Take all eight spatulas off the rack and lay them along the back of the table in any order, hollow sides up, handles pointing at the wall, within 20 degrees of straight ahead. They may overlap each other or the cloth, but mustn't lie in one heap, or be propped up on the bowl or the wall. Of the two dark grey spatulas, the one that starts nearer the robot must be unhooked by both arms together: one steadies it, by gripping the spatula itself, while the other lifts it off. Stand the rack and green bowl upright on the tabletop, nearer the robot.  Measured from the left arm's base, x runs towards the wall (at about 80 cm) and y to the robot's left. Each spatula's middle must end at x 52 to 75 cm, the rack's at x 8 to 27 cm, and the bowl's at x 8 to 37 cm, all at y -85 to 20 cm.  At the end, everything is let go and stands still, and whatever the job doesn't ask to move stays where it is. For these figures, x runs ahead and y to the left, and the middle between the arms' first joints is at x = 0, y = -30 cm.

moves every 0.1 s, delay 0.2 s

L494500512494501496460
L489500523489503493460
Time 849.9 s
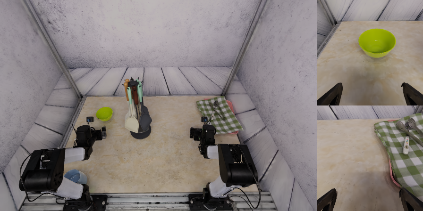C549 R570710389504550587600500496089 L407705387492545589600503507090

L485498535485505489474
L485500536482506487494
L490508531478507486500
L493514527476508485500
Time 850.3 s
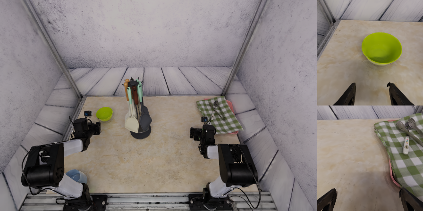C549 R570710389504550587600500496089 L401702398496553585600496507046

L494515522477508486500
L495514516479508487500
L498513510481507489500
L502510503486506492500
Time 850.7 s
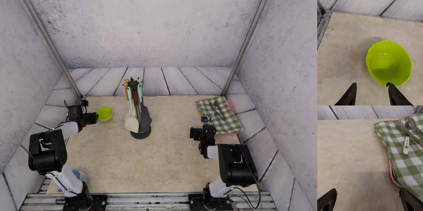C549 R570710389504550587600500496089 L396703409507567574599485504046

L503509502488505493500
L501507502490505493500
L498504507492504494500
L497503507493504495500
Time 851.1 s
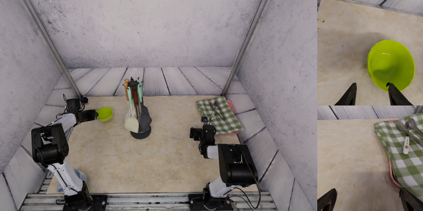C549 R570710389504550587600500496089 L396705412515575565598478503046

L499502505493503495500
L499502505494503495500
L499502505494503495500
L499503504495503496500
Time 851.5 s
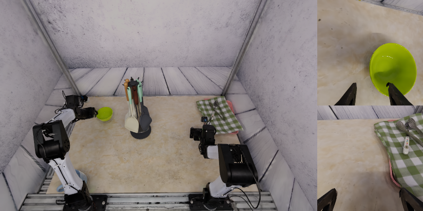C549 R570710389504550587600500496089 L394705415518578560597475503046

L500503502496503497500
L501502499497503498500
L501502499498502498500
hold
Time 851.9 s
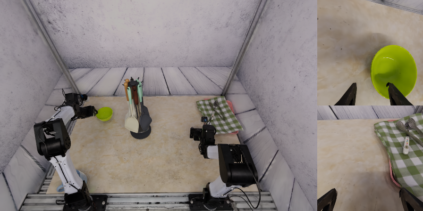C549 R570710389504550587600500496089 L394706415521580557596473503046

hold
hold
hold
hold
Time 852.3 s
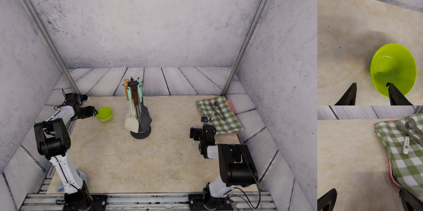C549 R570710389504550587600500496089 L394706415522580556596472502046

hold
L502509507
L502516512
L503521516
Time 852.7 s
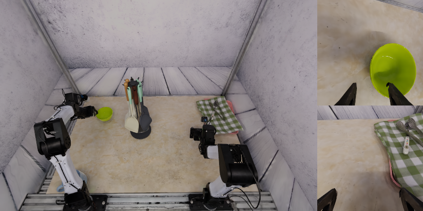C549 R570710389504550587600500496089 L394706416523580556596471502046

L502516513
L503509513
L504504514503499501500
L505503515503499501500
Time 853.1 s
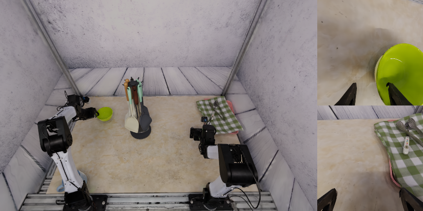C549 R570710389504550587600500496089 L393714418523581554596471503046

L505505513
L505506510
L504505510
L503505510
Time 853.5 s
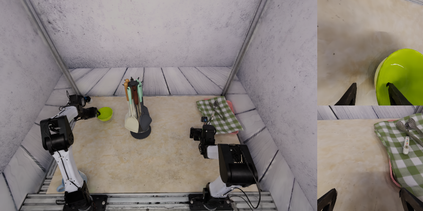C549 R570710389504550587600500496089 L395716421524580554596471501046

L503504510
L502502508
L502500506
L501498505
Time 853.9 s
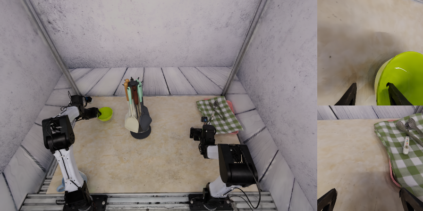C549 R570710389504550587600500496089 L395718422524580554596471501046

L501498505
L501498505
L501498505
L501498504
L500499503
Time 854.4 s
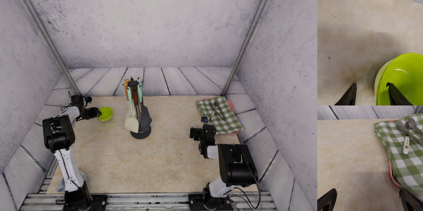C549 R570710389504550587600500496089 L395718423524580555596471502046

hold
hold
hold
hold
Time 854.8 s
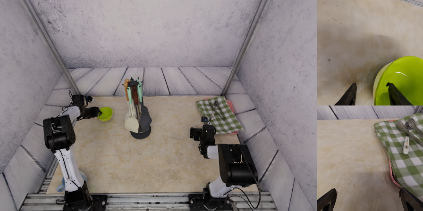C549 R570710389504550587600500496089 L396717424522580556596472502046

hold
L500500499500501500460
L500500499500501500460
L500500499500501500475
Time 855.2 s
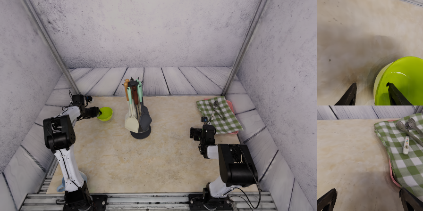C549 R570710389504550587600500496089 L395717424522580556596472503025

L500501499500500500493
L500501499500500500494
L500501499500500500494
hold
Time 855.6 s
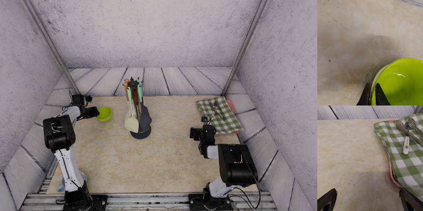C549 R570710389504550587600500496089 L395717424522580556596472502006

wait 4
L500501498
L500501498
L500501498
L500501498
L500502498
L500501498
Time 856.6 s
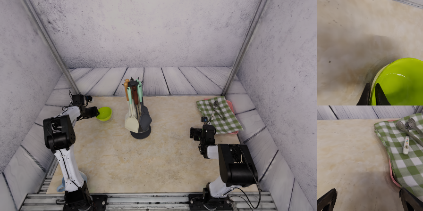C549 R570710389504550587600500496089 L396717424522579557596472502006

L500501498
L501501498
L500486489
L499470481
L498468467
L498466461
L494467461504501501494
L493472462505501501494
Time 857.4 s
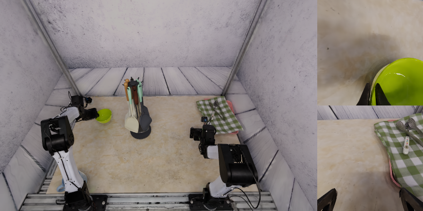C549 R570710389504550587600500496089 L397715414523582553596471503006

L495477464505501501494
L497480464506502500494
L498479478507502500494
L497479480508503500494
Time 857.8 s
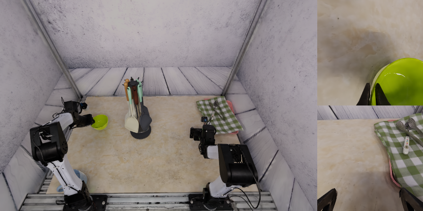C549 R570710389504550587600500496089 L395713398522583551596472506006

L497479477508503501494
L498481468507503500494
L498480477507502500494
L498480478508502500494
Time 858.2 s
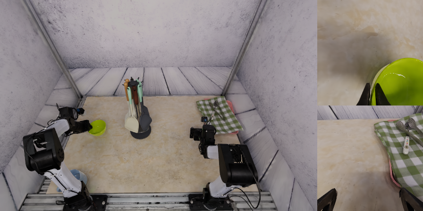C549 R570710389504550587600500496089 L394712387522583551596471505006

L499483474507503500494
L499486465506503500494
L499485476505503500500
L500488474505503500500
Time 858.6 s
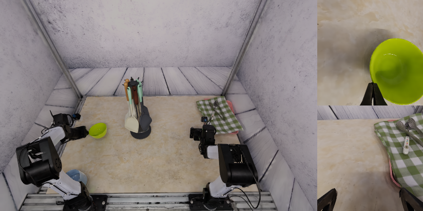C549 R570710389504550587600500496089 L393710376521582554596472505000

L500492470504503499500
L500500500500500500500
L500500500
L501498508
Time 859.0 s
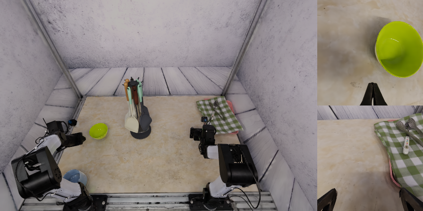C549 R570710389504550587600500496089 L391710366521582554596472506000

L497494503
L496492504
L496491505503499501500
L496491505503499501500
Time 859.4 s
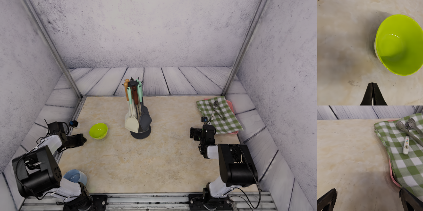C549 R570710389504550587600500496089 L393712367522582552596471505000

L496481513504499501540
L496472522505500501540
L496472527506500501530
L497480526505500500506
L502494519
L503500516
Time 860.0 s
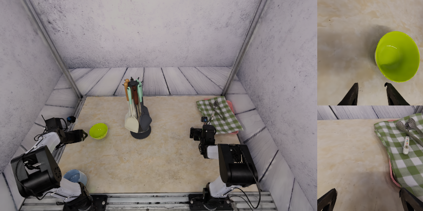C549 R570710389504550587600500496089 L390704373520579558596474503043

L502498516502501499500
L500495517
L500495518503501500500
L500495519
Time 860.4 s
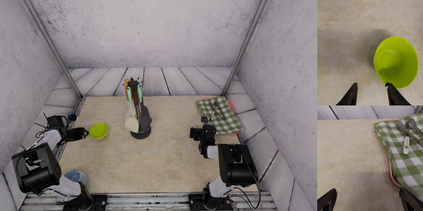C549 R570710389504550587600500496089 L391706376521580557596472503043

L501495517
L500495513
L500495510
L500496509
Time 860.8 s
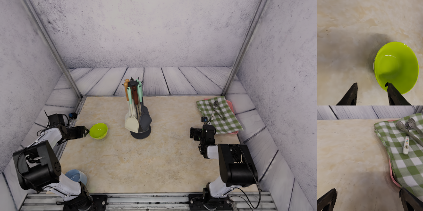C549 R570710389504550587600500496089 L391706379521579557596472502043

L500496508
L500496508
L500497507
L501498504
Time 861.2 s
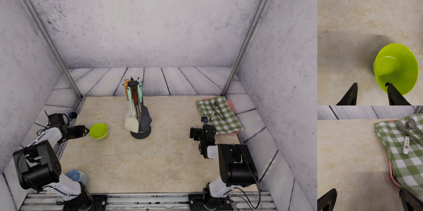C549 R570710389504550587600500496089 L391705380521579557596472502043

L501499502
hold
hold
hold
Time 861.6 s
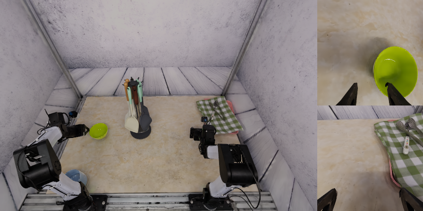C549 R570710389504550587600500496089 L391705381521579558596472502043

L505511505
L509519509
L511524511
L508522506
L503520504
L500517504
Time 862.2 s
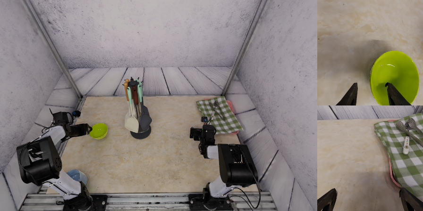C549 R570710389504550587600500496089 L394709385523578558596471500043

L501517503
L502517501
L502516500
L501516500
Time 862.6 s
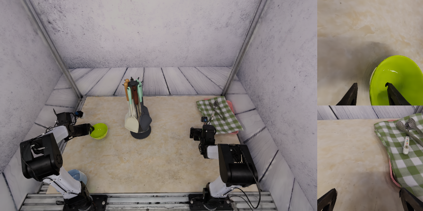C549 R570710389504550587600500496089 L395712387523577559596471500043

L501516499
L501516499
L500513497
L500511495
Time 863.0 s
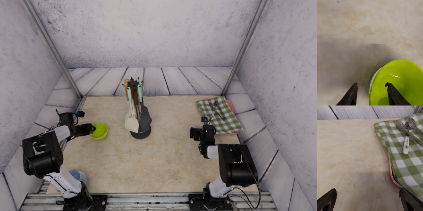C549 R570710389504550587600500496089 L396715389523577559596471500043

L499509494
L499508493
L500509493
L500509492
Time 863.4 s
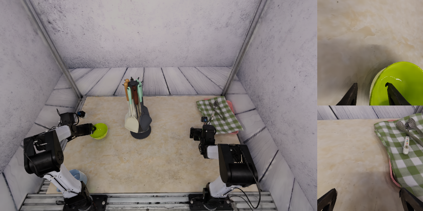C549 R570710389504550587600500496089 L396715390523577560596472501043

L500508493
L499504496
hold
hold
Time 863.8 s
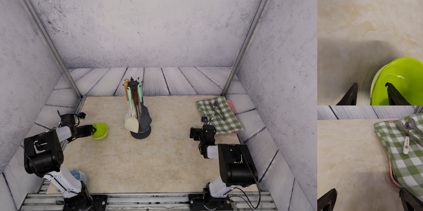C549 R570710389504550587600500496089 L396717388522579558596472502043

hold
L500499500501500500460
L500500500501500500460
L500500500501500500478
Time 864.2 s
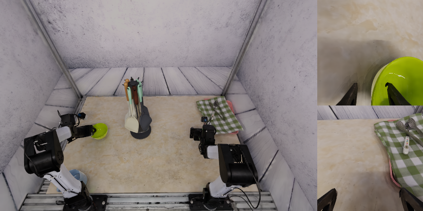C549 R570710389504550587600500496089 L396717388522579558596472502023

L500500500500500500495
L500500499500500500495
L500500499500500500495
hold
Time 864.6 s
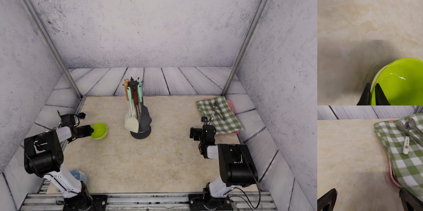C549 R570710389504550587600500496089 L396717388522578559596472502006

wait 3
L499484491
L498468482
L497466469
L494469462
L495482456
L498494454499503498495
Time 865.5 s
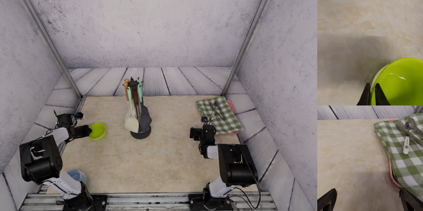C549 R570710389504550587600500496089 L394709381519578560596473504006

L500498455499504498495
L501497461501504498495
L502502469502505499495
L503505477503505499495
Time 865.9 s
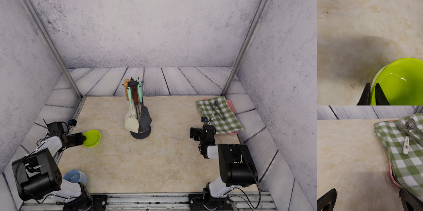C549 R570710389504550587600500496089 L392710366519580557596473506006

L503508483503505499495
L502503491503504499495
L501499498505504500495
L500498501506504501495
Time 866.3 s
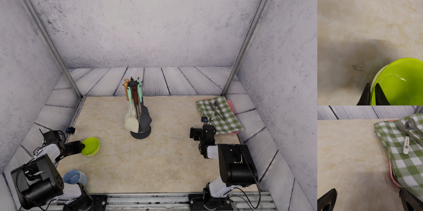C549 R570710389504550587600500496089 L392715357521581555596471506006

L501500501505503501495
L500500501505503500495
L500499503505502500495
L499499503505502500495
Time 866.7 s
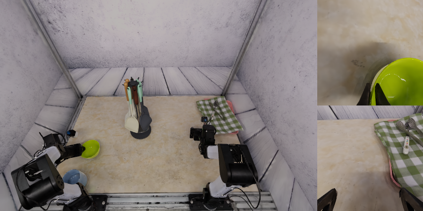C549 R570710389504550587600500496089 L392717356521580556596472505006

L500501502504502500495
L500501501503502500495
hold
hold
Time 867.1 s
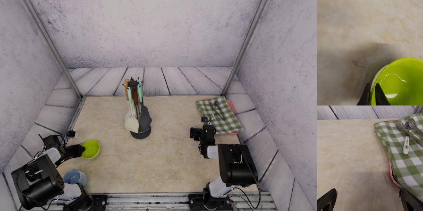C549 R570710389504550587600500496089 L392717356521578559596471504006

hold
hold
hold
hold
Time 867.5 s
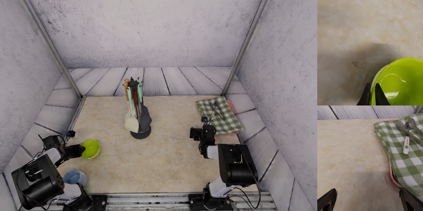C549 R570710389504550587600500496089 L392717356522578559596471502006

L500502499
L500502499
hold
L500502499
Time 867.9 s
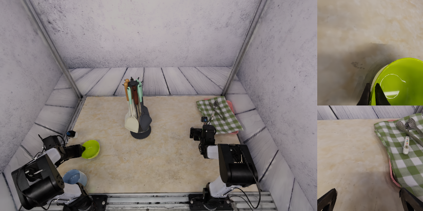C549 R570710389504550587600500496089 L392717356522577559596472501006

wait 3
L500502499499500500530
L500501499499500500530
L500500500499500500521
L500495502
L500494503
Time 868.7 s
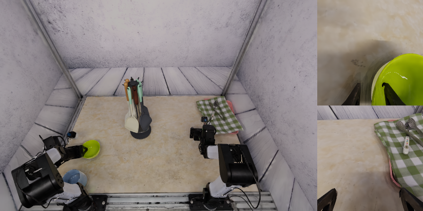C549 R570710389504550587600500496089 L392719355522579557596472502034

L500494503
L500494503
L499494503
L496479495
L492465487
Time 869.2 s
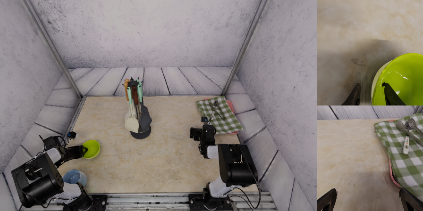C549 R570710389504550587600500496089 L392719355522579557596472502034

L501452487507502500500
L515449488511504498500
L538458497515507495500
L550465506518508494500
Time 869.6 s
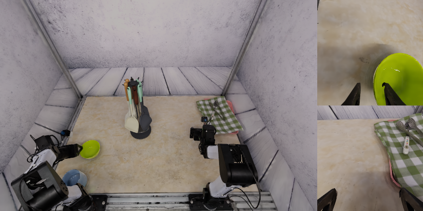C549 R570710389504550587600500496089 L389706353518575563597475502034

L557471513520508493500
L555473516521507492500
L549468521524504492500
L545464524525503493500
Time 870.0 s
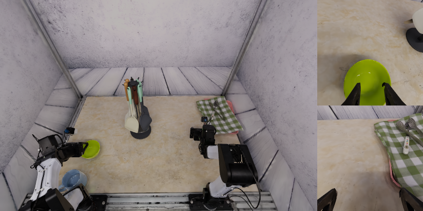C549 R570710389504550587600500496089 L406695354526562574596475486034

L544462526526502494500
L540460527527500495500
L538459528528499495500
L536456528529498495500
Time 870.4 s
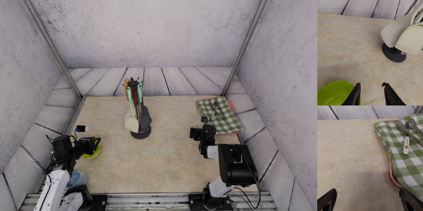C549 R570710389504550587600500496089 L424687359538542582592475470034

L536452528530497495500
L536450528531497494500
L536451527531497494500
L535448526532497493500
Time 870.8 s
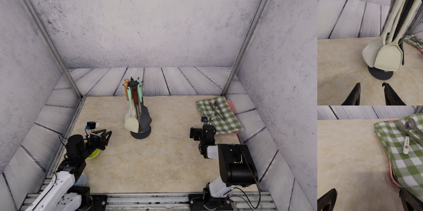C549 R570710389504550587600500496089 L441678366545521587589482458034

L535444524534498493500
L536438521536499492500
L538431520537499492500
L540426519539500491500
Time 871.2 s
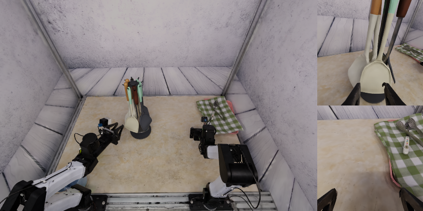C549 R570710389504550587600500496089 L456673373549504587587489451034

L523438511531499492500
L506455504522497493500
L495469498514497495500
L495479498510497496500
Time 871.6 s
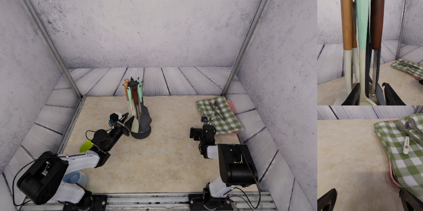C549 R570710389504550587600500496089 L467660378552480583584498446034

L496485500507498497500
L497488500505498497500
L498492501503498498500
L499496501
